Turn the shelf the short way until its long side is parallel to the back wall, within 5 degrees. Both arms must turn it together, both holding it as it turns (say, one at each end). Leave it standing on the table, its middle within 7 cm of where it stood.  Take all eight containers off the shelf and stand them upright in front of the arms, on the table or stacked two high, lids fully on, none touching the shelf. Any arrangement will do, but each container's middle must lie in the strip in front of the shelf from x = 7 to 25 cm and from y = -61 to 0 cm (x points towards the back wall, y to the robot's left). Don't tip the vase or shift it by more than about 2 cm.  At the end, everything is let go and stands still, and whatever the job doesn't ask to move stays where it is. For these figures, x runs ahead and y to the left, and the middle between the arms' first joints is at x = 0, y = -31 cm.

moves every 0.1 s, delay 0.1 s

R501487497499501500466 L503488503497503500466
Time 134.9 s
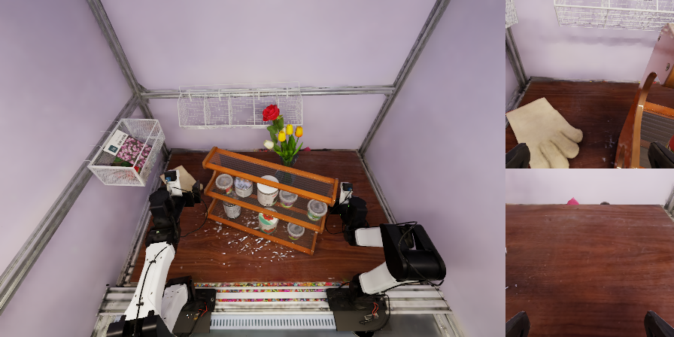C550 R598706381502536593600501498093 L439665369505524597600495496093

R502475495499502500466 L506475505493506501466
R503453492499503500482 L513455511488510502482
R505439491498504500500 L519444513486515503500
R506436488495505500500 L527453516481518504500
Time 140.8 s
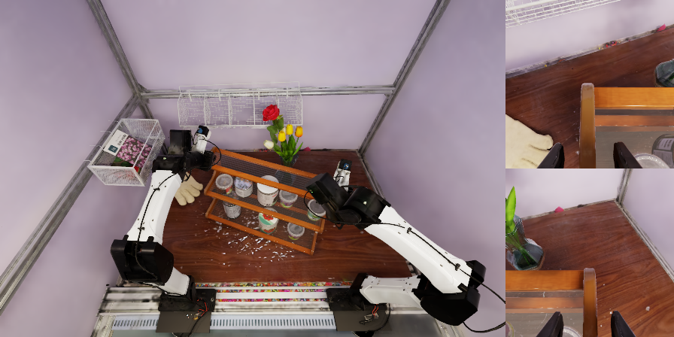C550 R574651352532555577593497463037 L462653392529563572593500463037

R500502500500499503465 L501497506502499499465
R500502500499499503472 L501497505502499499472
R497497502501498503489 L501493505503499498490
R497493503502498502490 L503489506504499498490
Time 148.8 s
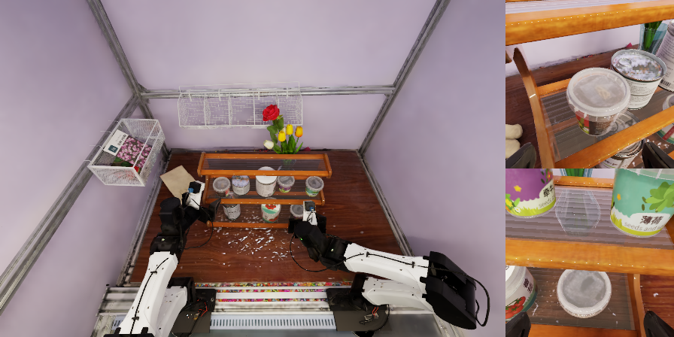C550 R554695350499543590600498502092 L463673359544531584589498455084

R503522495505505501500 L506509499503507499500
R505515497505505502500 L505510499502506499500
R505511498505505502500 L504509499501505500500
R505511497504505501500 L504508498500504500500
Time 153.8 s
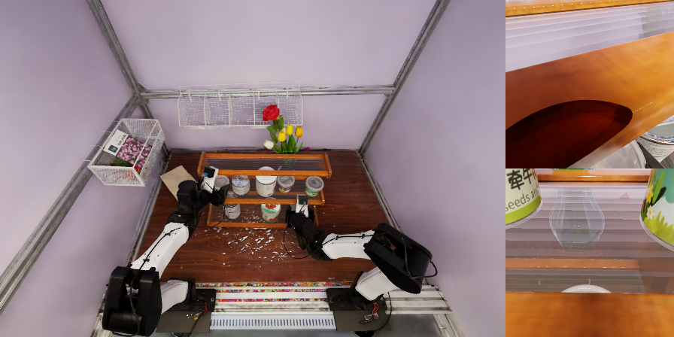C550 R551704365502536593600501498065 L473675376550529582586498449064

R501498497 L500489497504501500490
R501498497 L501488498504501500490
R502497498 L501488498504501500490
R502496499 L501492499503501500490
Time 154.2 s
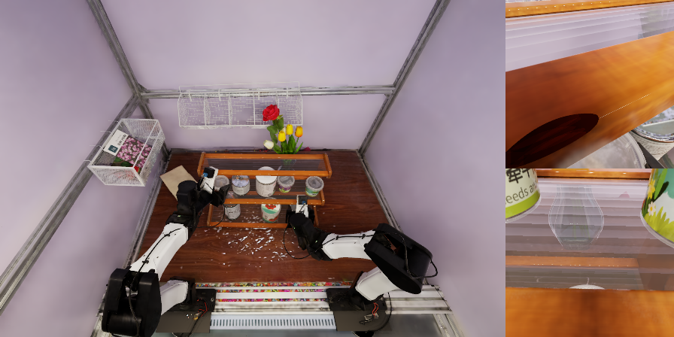C550 R551705365502536593600500498065 L473674376550529582586498449064

R502497499 L501496500
hold
hold
hold
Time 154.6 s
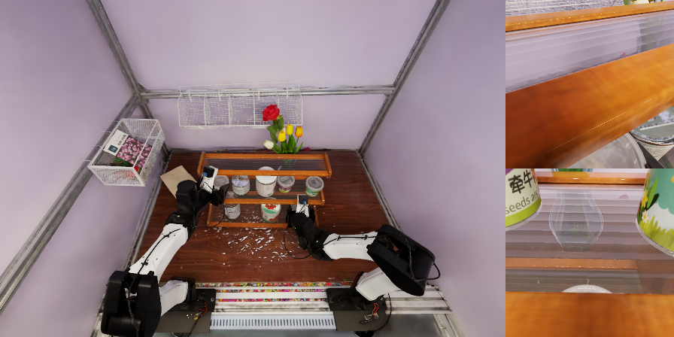C550 R552704365502536593600500498065 L473673375550528582586499449064

R501499488 L494499489
R501497476 L487498477501499500490
R501496464 L480500465
R504497459 L477509459497498501490
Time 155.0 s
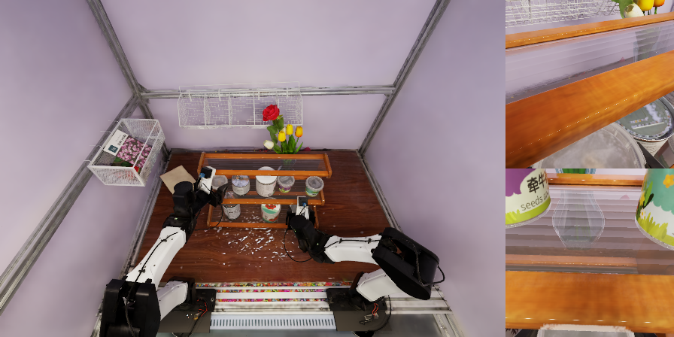C550 R550702361500535594600500500064 L471669372550523583586500449064

R508500458498504499490 L477518459494499501490
R510505470498505498490 L486523471492500501490
R521507474498509497490 L486526470491499501490
R530508475498512497490 L485527467491498501490
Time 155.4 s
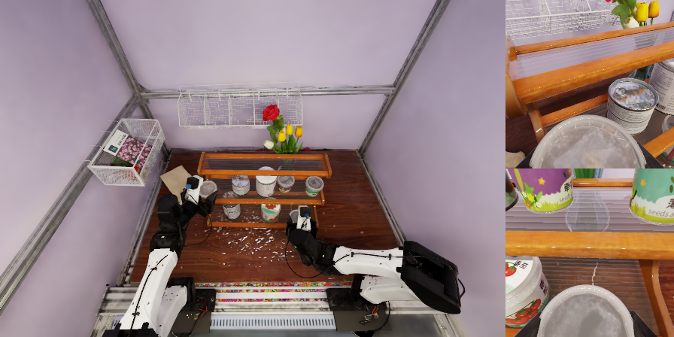C550 R549699349498535594600503501064 L464665361547520586587502452064

R535506470498513497490 L479527460491496500490
R530504477499512497490 L486523468492498500490
R539506486499515496490 L491527476491494499490
R547506494499519496490 L493533481489490499490
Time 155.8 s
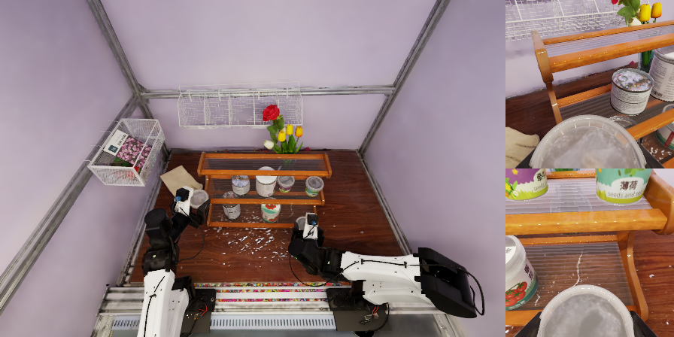C550 R555699342506536593600503492064 L457664351542518589590504457064

R546502497500518497490 L491533483490487498490
R549502498500520498490 L489531489491482498490
R551503499500520497490 L488531495490479498490
R549504499500519497490 L487532498490478498490
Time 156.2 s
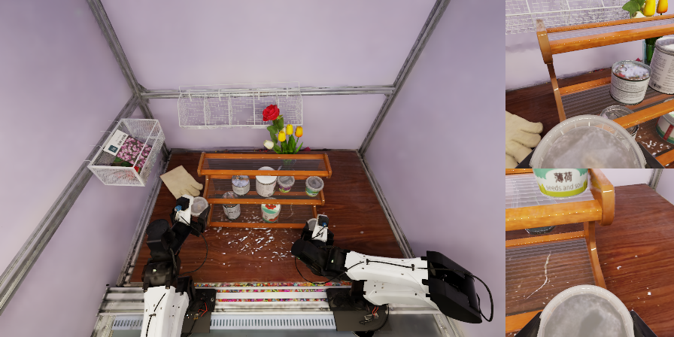C550 R567700341521538590597503476064 L458667345535519592593503464064

R549510498500518496490 L481529499491474498490
R549517496500517496490 L477529500492471498490
R546521496499515495490 L477527499493472499490
R538523496500512496490 L475529498494468500490
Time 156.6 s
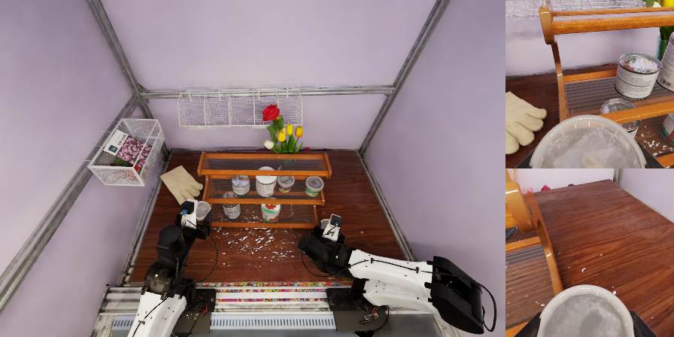C550 R581703341537539584591502459064 L459671343523522595597500476064

R529523498502509498490 L472531497495464500490
R518522499502506498490 L472540496495462501490
R510520500501503498490 L468546496496459502490
R503511501 L467551496498460502490
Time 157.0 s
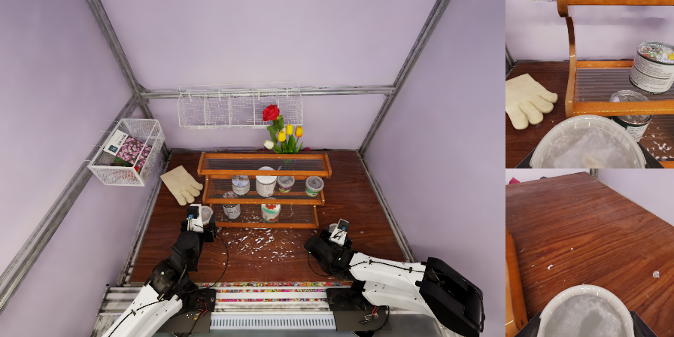C550 R590711339545539581587501451064 L459678342504526596600499496064

R503505501 L468549495501462501490
R504502500 L471542494503467500490
R505502499500502497490 L475539494505472500490
R506503498499502496490 L479540494506475499490
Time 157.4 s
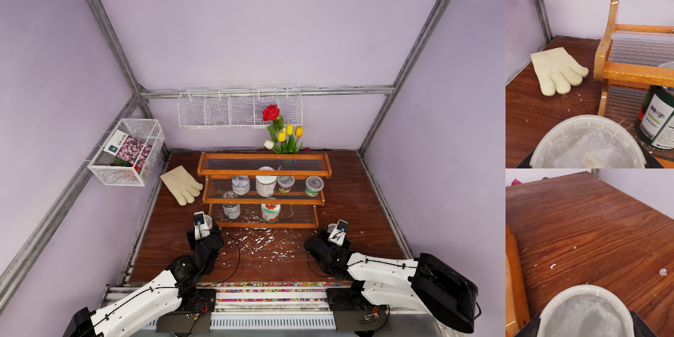C550 R589712340544538582587504451064 L455694341476531592597503524064

R507503497499502496490 L481540493506478500490
R506502498500502497529 L483539493506480500490
R506501498500502497529 L483535492508482499490
R498490493500500498520 L484527493508486499490
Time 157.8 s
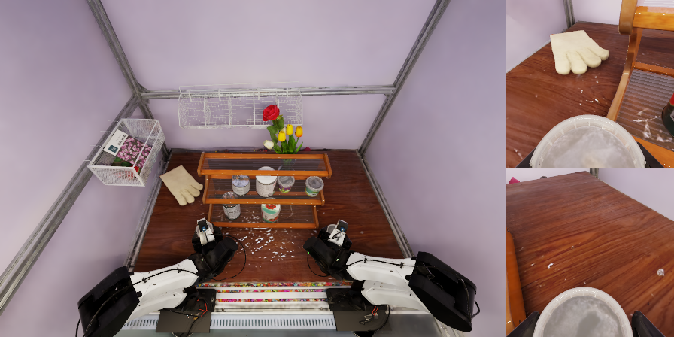C550 R590713340545537581587501451082 L453708341461532586592505540064

R489480488 L484520492508490500490
R474476490500495500500 L485507493508493500490
R465477493501492500500 L486502494506495503490
R465484493500491498500 L486499493504496505490
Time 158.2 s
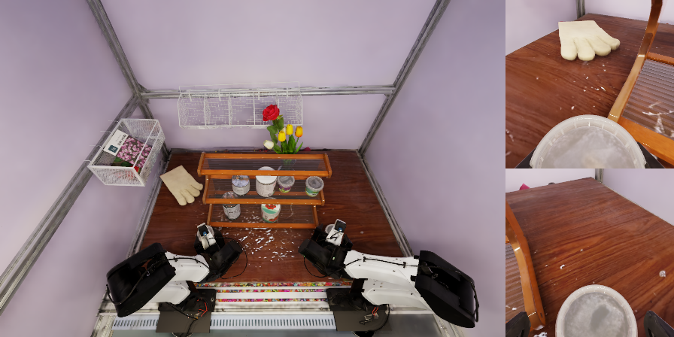C550 R584707339542536583589503454092 L452715340457532584589499546064

R478491494499494497500 L485500492502496507490
R474495499500492498500 L483501491501496509490
R468498503500490498500 L483501491500496510490
R455500506500486499500 L485501492500496509490
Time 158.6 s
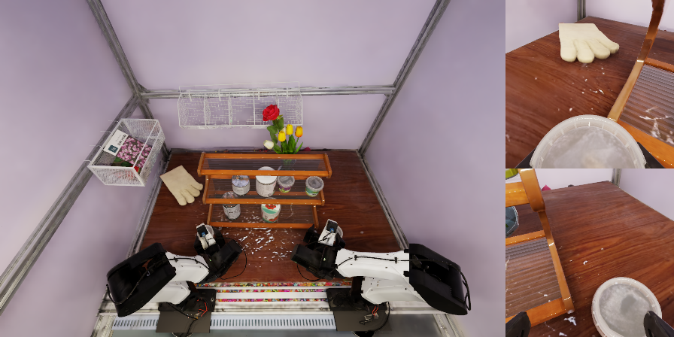C550 R575705338536535586592501461092 L452714340456530585588496547064

R460498506501488500500 L490500495500497506490
R457497507501487501500 L494500496500498504527
R452497508501486502500 L496500498500500503527
R445498509501483501500 L498501499499500502519
